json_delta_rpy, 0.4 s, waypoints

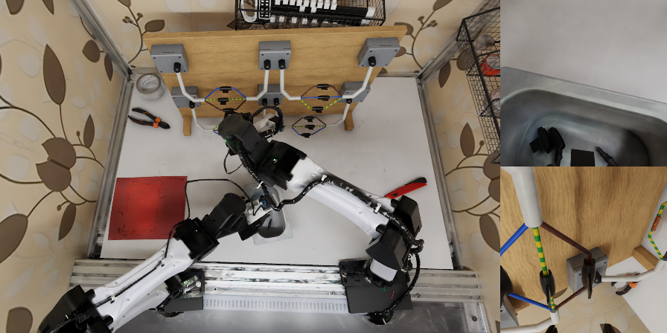R 410 92 257, 81 31 -50, -52 0 -85, 27. L 184 18 122, 27 -70 -66, -93 -36 1, 29. Camera 66 55 886, 32 -1 -95, -6 -100 -1

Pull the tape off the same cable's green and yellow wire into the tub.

{"right": {"rotation": {"roll": 0.0, "pitch": 0.1, "yaw": 0.0}, "grip": 0.29}, "left": {"position": {"x": 5.0, "y": -5.8, "z": 14.6}, "rotation": {"roll": -3.6, "pitch": -1.4, "yaw": 1.3}, "grip": 0.24}}
